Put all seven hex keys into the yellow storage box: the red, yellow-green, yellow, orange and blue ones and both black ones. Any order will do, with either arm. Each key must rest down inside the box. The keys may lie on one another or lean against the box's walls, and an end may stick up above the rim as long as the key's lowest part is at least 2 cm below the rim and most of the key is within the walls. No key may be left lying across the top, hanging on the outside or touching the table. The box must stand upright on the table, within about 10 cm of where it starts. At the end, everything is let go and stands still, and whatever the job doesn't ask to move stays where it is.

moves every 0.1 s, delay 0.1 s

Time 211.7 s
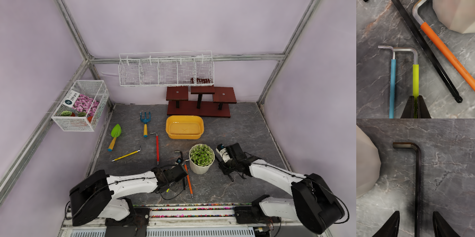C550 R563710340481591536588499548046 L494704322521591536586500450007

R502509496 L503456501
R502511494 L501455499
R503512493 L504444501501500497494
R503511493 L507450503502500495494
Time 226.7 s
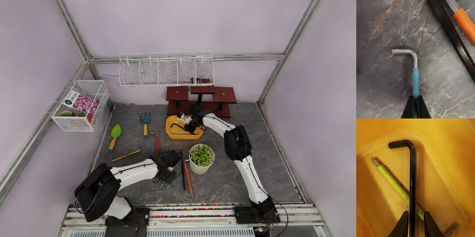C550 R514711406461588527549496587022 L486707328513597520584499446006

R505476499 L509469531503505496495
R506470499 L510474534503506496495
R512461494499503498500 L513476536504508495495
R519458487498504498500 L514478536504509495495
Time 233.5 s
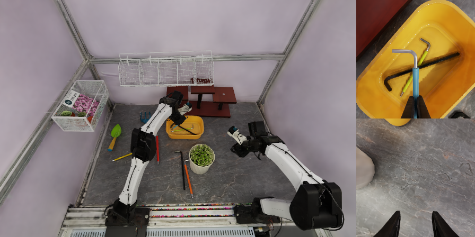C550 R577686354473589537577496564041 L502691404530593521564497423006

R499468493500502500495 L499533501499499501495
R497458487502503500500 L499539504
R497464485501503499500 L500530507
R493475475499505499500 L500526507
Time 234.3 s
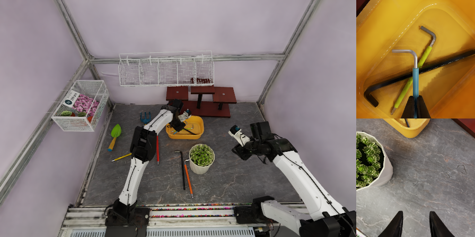C550 R570669342473586543579494562037 L502707403529594519563496423006

R489504467496512499500 L498518505
R488503470497514499500 L498516503501499501516
R486503472498516499500 L497513502500499501516
R487505475498515499500 L497511501500499502512
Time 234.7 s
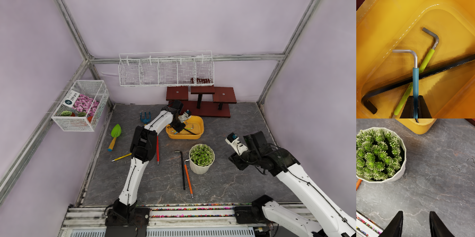C550 R562669330473587542580496559037 L503708404530593521563497423020

R486506478500518499500 L496499500
R485507481501520499500 L496487500
R484506484502518499500 L497481500
R485507489502519499500 L491472497
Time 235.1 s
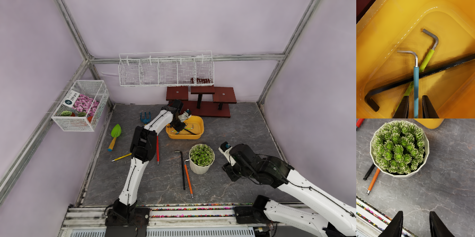C550 R553670319474587542583498556037 L503704405530593522564498423020

R484509493503520499500 L484471491497500503500
R480509492504519499500 L478468486496501505500
R478509494505518500500 L470470483497502505500
R476507497506517501500 L463477478497503506500
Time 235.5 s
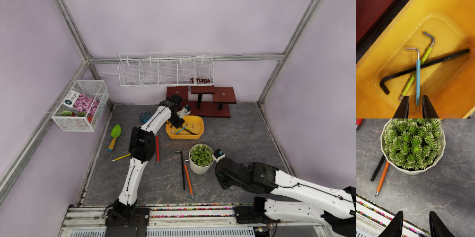C550 R545675313481588543588496547037 L499694403529593521564498423020

R474505499507517503500 L457487473496504507500
R478500503507514504500 L466498479496504507500
R475499505507513505500 L467508479495505507524
R472500505507512506500 L466513477495505507524
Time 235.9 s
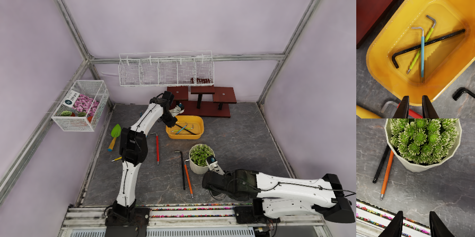C550 R539680311486588546592495538037 L488688397526595519562499421031

R467504503508510505500 L460514473494506508513
R473502504507509504500 L467508481497504506500
R473503506507509504500 L467506484499505506500
R472505507507509505500 L466510481498506506500
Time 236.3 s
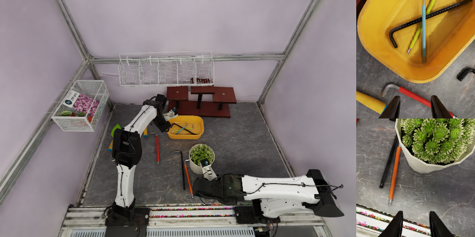C550 R531684309488587548594495532037 L477689390521597514559499419044

R468510506508508504500 L462514476497506507500
R474508506507506503500 L468512483497505506500
R475510507507506504500 L468512484498505506500
R476512508507506504500 L467514482498506506500
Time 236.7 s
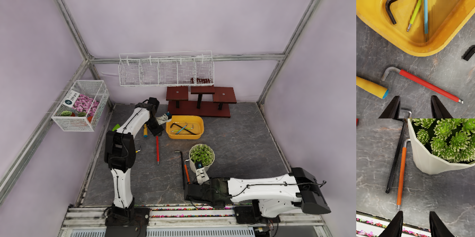C550 R524689309489586549596496528037 L467691385518598511556499417044

R474518508507506504500 L462518475496506506500
R479515507507504503500 L469514481496505505500
R484517507507504503500 L469514483497505505500
R489520507506503502500 L468516481497506506500
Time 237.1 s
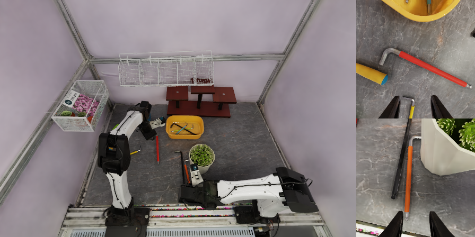C550 R518695309488585551597498525037 L457693380515599509554499416044

R494530507506503500500 L462520474495507506500
R497526506506502499500 L469516479496506506500
R498521506506502500500 L469516480496506505500
R497516507506502501500 L469518479496506505500
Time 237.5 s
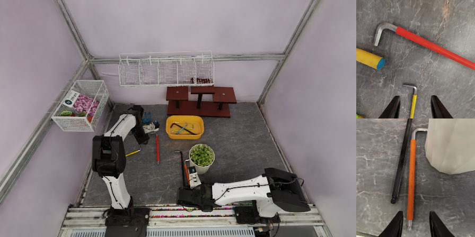C550 R517704309488585551597498525037 L446696374511599506550499414044

R498517507506502500500 L464521475495507506500
R500515506505502499500 L469518479496505505500
R500513506505502498500 L470519479496506505500
R500511506505502499500 L470520479496507505500
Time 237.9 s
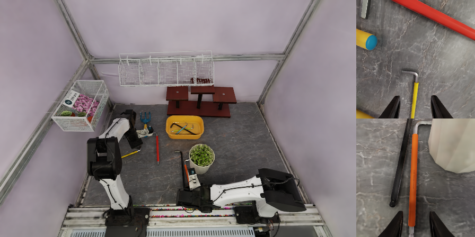C550 R516708309487585551597500525037 L436700368508600503548499412044

R501513506505502498500 L467523476495507505500
R503512506505502497500 L472520479495506505500
R504511506505502497500 L477520481496505504500
R504509506505502498500 L482519484496505503500
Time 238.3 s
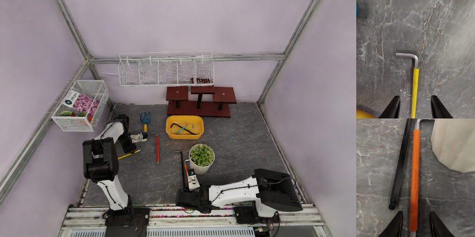C550 R516711309487585551597500525037 L427705363504600500545498410044

R504509506505502498500 L483520484496504503500
R504508506505502497500 L486518487496504503500
R503507506505502497500 L492519489496503502500
R504506506505502497500 L497519490496503501500
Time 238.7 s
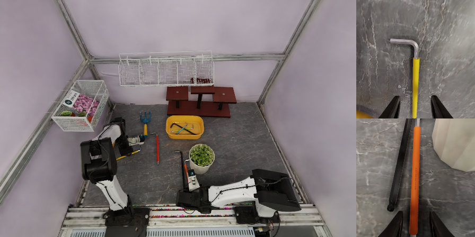C550 R516712309486585551597501525037 L423707362502600500542499409044

R504505506505502497500 L499521490496502501500
R505505506505502497500 L499520489495501500500
R506505506505502497500 L499521489495501500500
R506505506505502496500 L499522489494500500500
